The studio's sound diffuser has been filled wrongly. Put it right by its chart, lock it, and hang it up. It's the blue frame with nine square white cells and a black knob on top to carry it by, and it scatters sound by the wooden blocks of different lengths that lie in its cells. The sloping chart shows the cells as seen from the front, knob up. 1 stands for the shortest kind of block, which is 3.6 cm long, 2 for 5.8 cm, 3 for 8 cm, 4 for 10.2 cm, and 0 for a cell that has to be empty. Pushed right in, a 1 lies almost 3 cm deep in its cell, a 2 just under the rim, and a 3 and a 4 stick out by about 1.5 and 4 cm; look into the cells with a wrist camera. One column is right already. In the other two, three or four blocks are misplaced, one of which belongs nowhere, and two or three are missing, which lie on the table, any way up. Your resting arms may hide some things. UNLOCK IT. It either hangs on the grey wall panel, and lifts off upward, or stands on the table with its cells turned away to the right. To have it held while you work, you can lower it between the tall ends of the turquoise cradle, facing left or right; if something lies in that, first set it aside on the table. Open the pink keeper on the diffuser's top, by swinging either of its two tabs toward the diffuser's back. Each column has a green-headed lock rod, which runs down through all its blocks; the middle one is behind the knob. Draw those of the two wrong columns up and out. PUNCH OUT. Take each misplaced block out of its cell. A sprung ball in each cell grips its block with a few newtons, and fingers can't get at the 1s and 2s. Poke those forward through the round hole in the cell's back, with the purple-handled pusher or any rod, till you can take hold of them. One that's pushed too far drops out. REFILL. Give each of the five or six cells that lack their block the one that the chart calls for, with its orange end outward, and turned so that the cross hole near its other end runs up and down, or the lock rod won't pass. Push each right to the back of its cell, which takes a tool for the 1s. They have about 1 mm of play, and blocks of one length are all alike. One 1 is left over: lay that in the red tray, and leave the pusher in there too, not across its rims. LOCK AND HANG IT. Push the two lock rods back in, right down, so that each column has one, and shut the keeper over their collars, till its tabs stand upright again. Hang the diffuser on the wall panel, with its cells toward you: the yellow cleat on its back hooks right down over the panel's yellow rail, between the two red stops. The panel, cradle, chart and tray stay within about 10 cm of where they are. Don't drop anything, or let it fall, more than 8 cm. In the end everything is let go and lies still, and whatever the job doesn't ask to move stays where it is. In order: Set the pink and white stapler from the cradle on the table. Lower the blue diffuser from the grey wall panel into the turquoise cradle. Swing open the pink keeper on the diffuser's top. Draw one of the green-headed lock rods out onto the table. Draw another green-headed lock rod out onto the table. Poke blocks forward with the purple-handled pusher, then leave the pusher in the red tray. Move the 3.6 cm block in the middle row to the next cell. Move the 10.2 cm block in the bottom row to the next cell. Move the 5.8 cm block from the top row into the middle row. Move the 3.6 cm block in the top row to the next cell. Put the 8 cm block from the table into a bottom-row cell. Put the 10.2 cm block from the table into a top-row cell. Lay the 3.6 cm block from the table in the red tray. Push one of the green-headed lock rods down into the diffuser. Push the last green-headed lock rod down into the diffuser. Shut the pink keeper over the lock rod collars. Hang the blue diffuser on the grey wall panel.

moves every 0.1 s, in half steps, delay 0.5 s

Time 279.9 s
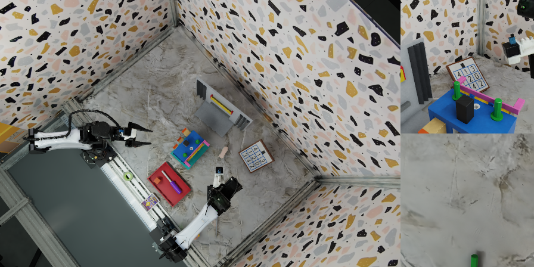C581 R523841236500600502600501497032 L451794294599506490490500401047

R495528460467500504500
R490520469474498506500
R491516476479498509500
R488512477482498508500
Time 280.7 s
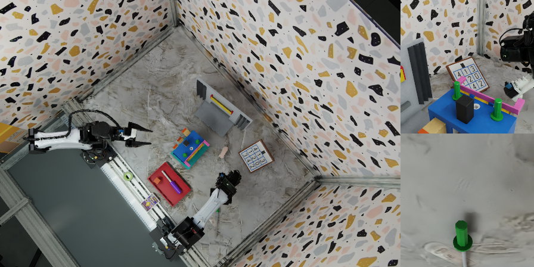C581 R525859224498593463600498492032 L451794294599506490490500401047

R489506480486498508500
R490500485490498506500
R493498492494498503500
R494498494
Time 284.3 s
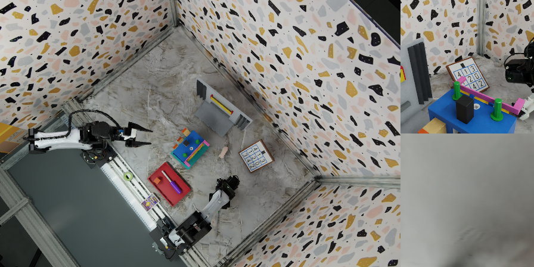C581 R524876216496590457600501494032 L451794294599506490490500401047

R500498500500500500491
hold
hold
hold
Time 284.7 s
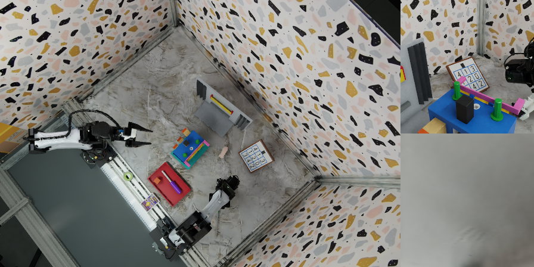C581 R524876215496590456600501494010 L451794294599506490490500401047

hold
R495484497498500503491
R492468493
R489442499
R494418506502500504491
R499404534518502501491
R499400555530504501490
R493408581545504503490
R488414601554506506490
R483402626567504508490
R481386646577502510491
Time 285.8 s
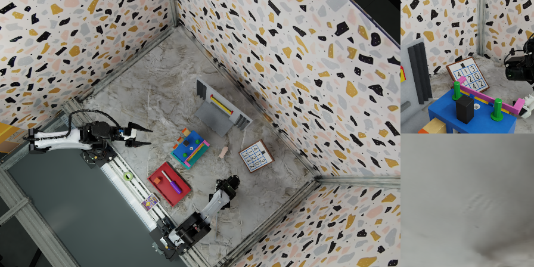C581 R525869216495589456600503494010 L451794294599506490490500401047

R475362649583498508491
R468348645586494508490
R454334633585490509491
R447326624584486511490
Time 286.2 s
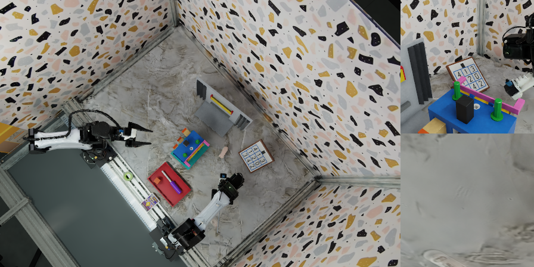C581 R526857228494597476600504491010 L451794294599506490490500401047

R439318610583482513490
R432312599583480513490
R421304582581476512490
R414298570580472509491
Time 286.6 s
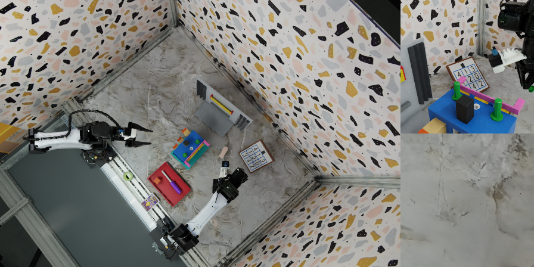C581 R526839249493599514600507496010 L451794294599506490490500401047

R407296553577468507490
R404300539575466506491
R406318523566468506490
R409336510560470504490
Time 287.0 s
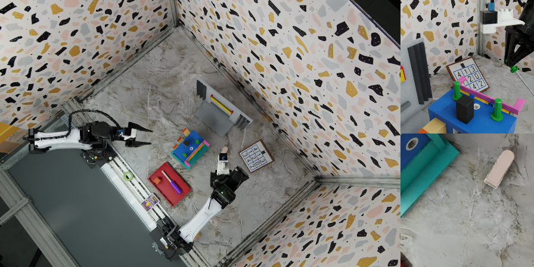C581 R520816263487588545599511507010 L451794294599506490490500401047

R419362509551474504490
R427380511543478502490
R438404527537484500490
R446420543532490497490
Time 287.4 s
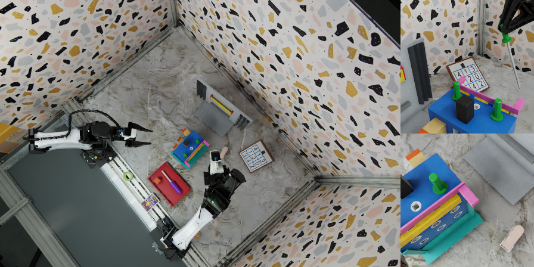C581 R510791269479570569597507522010 L451794294599506490490500401047

R447442560527492497490
R452452572524496498490
R462468566521498496490
R472480560518500497490
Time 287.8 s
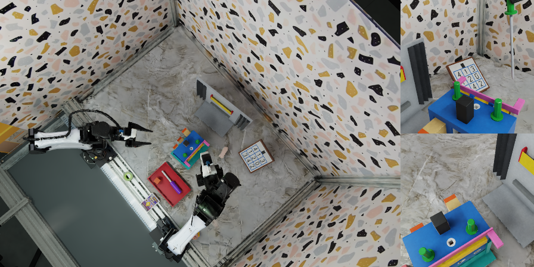C581 R502779271472558576595505531010 L451794294599506490490500401047

R483490546514502496490
R486488533514502496490
R487482523515500497491
R489478515515500497490
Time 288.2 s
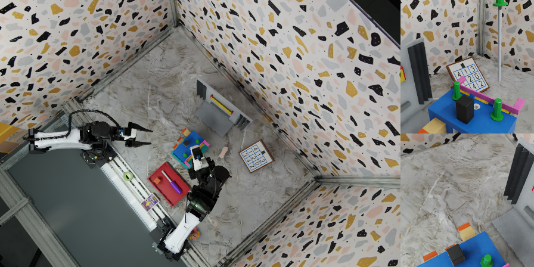C581 R493776279468554578593503536010 L451794294599506490490500401047

R489464507518500497490
R489452503519498495490
R486446501520498493490
R487446499520498493490
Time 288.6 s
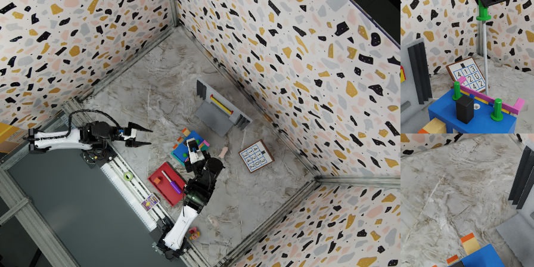C581 R491781285468555577593505536010 L451794294599506490490500401047

R487446499520498493491
R487446499520498493490
R489450499519498495491
R491462499514498496491
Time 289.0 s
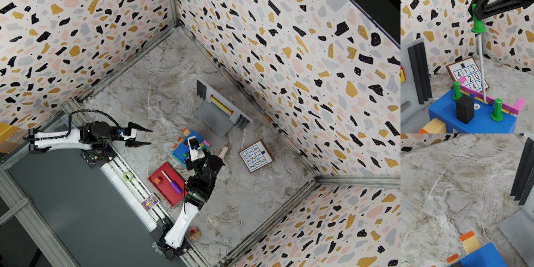C581 R492784286468556576594506535010 L451794294599506490490500401047

R496478502508498498491
R498494503
R498502503
R499506502
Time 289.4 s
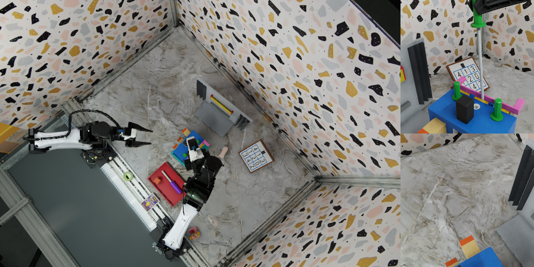C581 R490780285469553579593502536010 L451794294599506490490500401047

R499506502
R499506502
R499506502
R501506503
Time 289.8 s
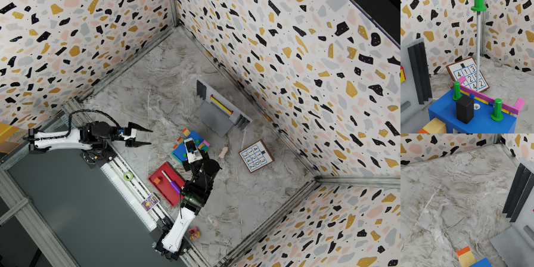C581 R490776285470550581593499535010 L451794294599506490490500401047

R501508503
R501508503
R502510504
R502508504
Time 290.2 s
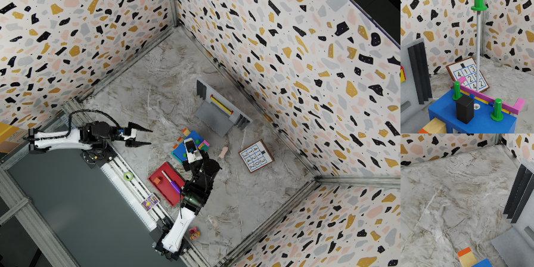C581 R490776285469550581593499536010 L451794294599506490490500401047

R502508501
R500504500
hold
hold
R501500498502500501491
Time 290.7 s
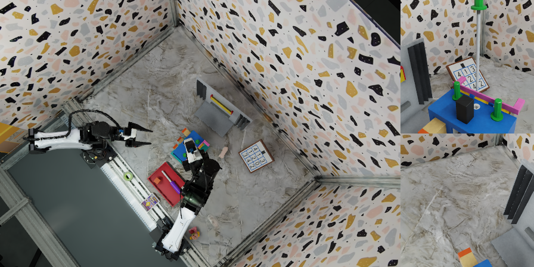C581 R490776286469550581593500536010 L451794294599506490490500401047

R502498501503502502491
R502504501
R504506500
R502506497507502500491
R501500494510500499491
R500500493510500499490
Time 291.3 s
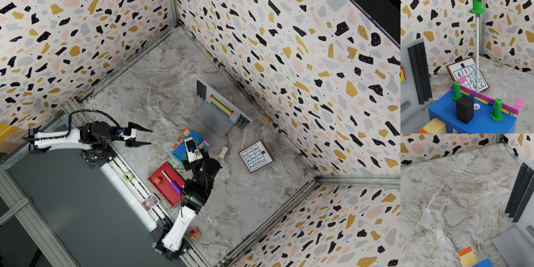C581 R490777286468550581593500536010 L451794294599506490490500401047

R500494496511500497491
R499490495511502497490
R499490495509502496491
R500492493508502498491
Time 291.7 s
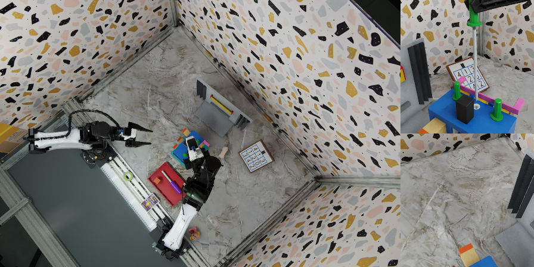C581 R490783287467552579593503536010 L451794294599506490490500401047

R501490494508502498491
R502494492505502499490
R501496494
R501496494
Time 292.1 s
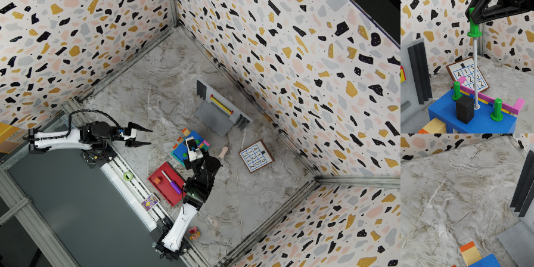C581 R490785287467551580593503537010 L451794294599506490490500401047

R501494494
R501492494
R500492493
R500490493
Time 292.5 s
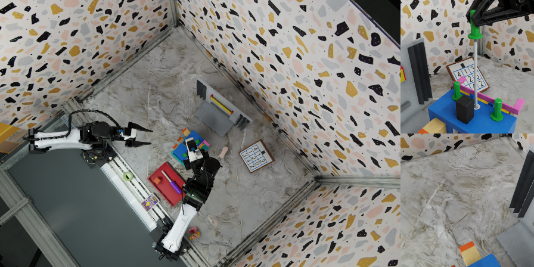C581 R490785286467550580593502537010 L451794294599506490490500401047

R500490493
R501490494
R499490495
R499492497
R498496499
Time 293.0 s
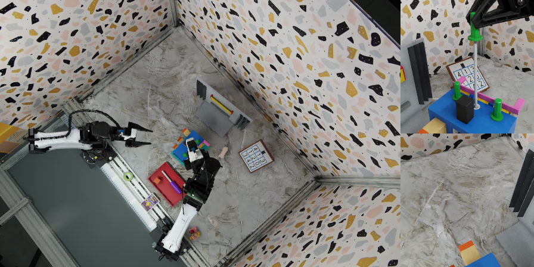C581 R490786286467550580593502537010 L451794294599506490490500401047

hold
hold
hold
R503506502
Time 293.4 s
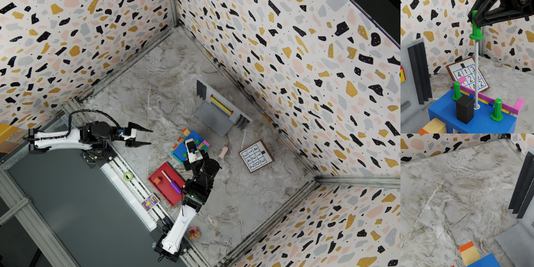C581 R490785286468549581593501536010 L451794294599506490490500401047

R503512502501500498491
R503516502
R503518502
R502514501
R500512500
R500510500
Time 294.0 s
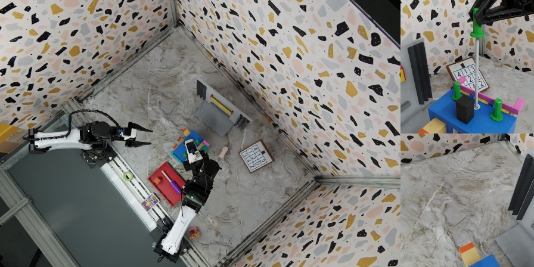C581 R490785286468548581593501536010 L451794294599506490490500401047

R500506500
R500510500
R500512500
R500512500
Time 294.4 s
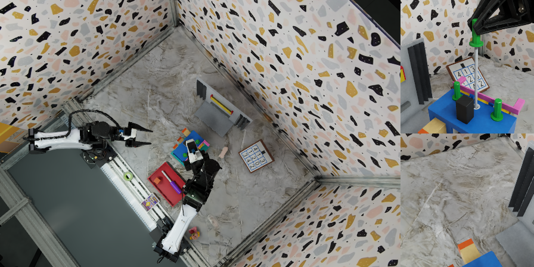C581 R490789286468549581593502536010 L451794294599506490490500401047

R500510500
R500510500
R500508500
R500510500
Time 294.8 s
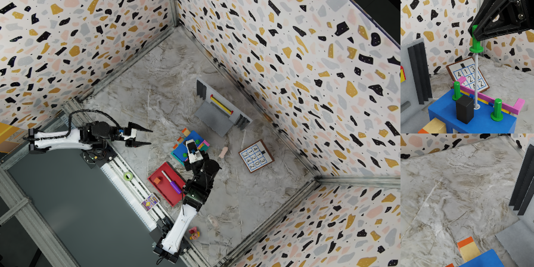C581 R490791286468549581593501536010 L451794294599506490490500401047

R500512500
R500510500
R500510500
R500512500
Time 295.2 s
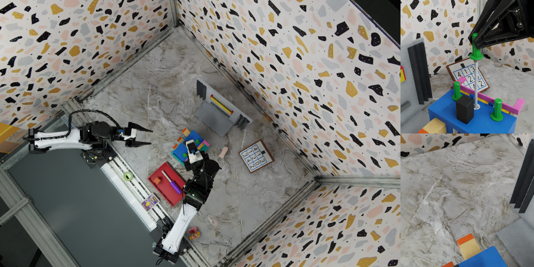C581 R490794286468549581593501536010 L451794294599506490490500401047

R500510500
R499512502
R501514503
R502512501
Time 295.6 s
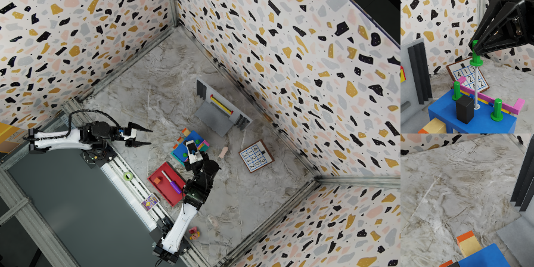C581 R490796286468549581593501536010 L451794294599506490490500401047

R502512501
R500510500
R500508500
R500510500
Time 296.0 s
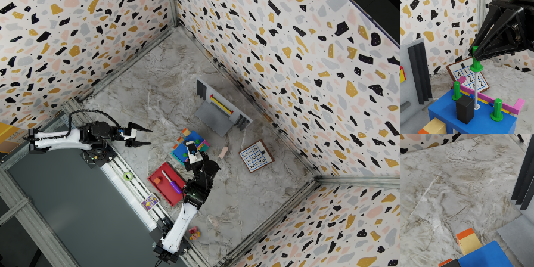C581 R490799286468549581593501536010 L451794294599506490490500401047

R502512501
R502512501
R502512501
R502512501
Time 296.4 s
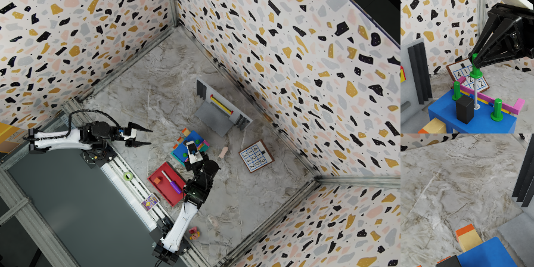C581 R490802286468549581593501536010 L451794294599506490490500401047

R502510501
R502510501
R500510500
R500510500
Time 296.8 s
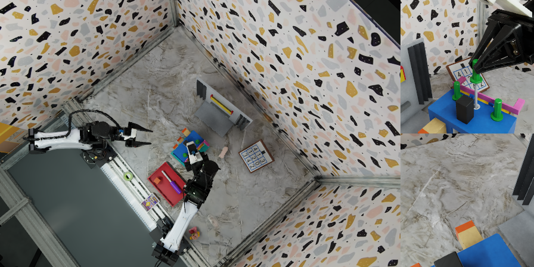C581 R490804286468549581593501536010 L451794294599506490490500401047

R502510501
R502514501
R502512501
R502514501
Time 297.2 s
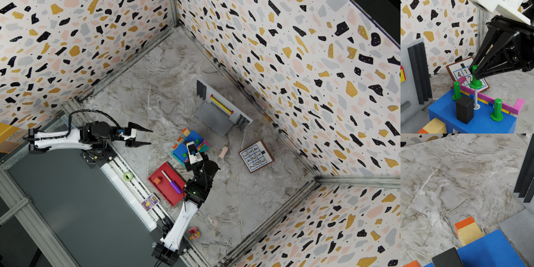C581 R490807286468549581593501536010 L451794294599506490490500401047

R502512501
R502512501
R502512501
R500512500
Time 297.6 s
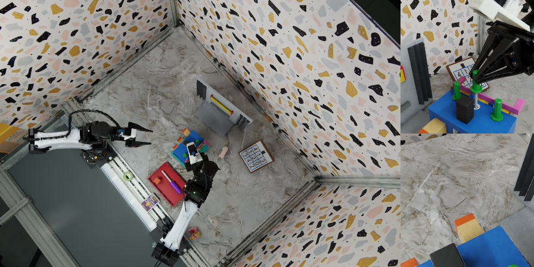C581 R490809286468549581593501536010 L451794294599506490490500401047

R500512500
R500512500
R502512501
R502510501
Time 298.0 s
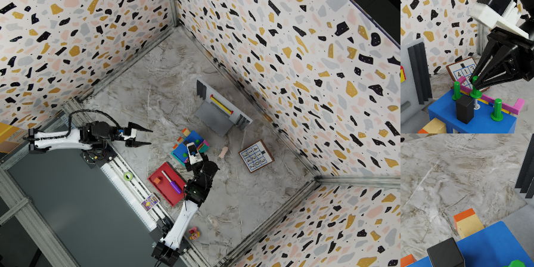C581 R490812286468549581593501536010 L451794294599506490490500401047

R502512501
R502514501
R503512499
R503510499
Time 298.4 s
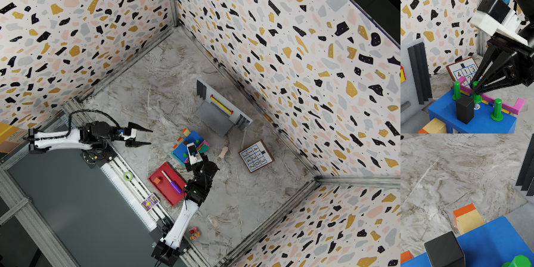C581 R490815286468548581593501536010 L451794294599506490490500401047

R501510498500500500491
R500508500
R500504500
hold
